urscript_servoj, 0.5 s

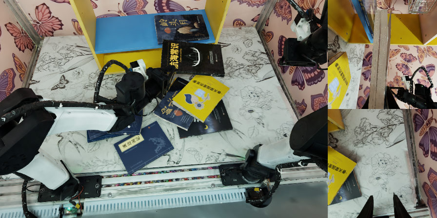R joints -25 81 90 -79 -5 -14, 275 -413 246, 36 -6 -93, -17 -99 0, 29. L joints -52 95 42 49 -7 -90, 310 -60 205, 71 -70 -6, 4 -4 100, 14. Camera -115 2 710, 49 -4 -87, -8 -100 0
servoj([-0.4409, 1.4092, 1.5767, -1.3735, -0.0946, -0.2493]) # right
rq_move(177) # right
servoj([-0.9159, 1.6561, 0.7373, 0.8545, -0.1305, -1.5687]) # left
rq_move(217) # left

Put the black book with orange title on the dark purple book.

servoj([-0.4887, 1.3445, 1.3924, -1.3002, -0.3275, -0.1447]) # right
rq_move(140) # right
servoj([-0.9213, 1.7337, 0.8447, 0.7878, -0.3378, -1.5943]) # left
rq_move(255) # left
